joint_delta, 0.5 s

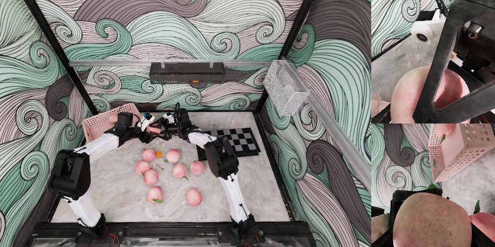R joints 28 134 99 12 -55 73, 456 102 162, 7 97 -22, -4 -21 -98, 76. L joints -13 105 72 -8 29 22, 458 109 153, 53 -63 -57, -76 -65 2, 74. Camera -124 -68 902, 65 0 -76, 0 -100 0

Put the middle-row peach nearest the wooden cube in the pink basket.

R500502502495503495494 L501497498515503496495
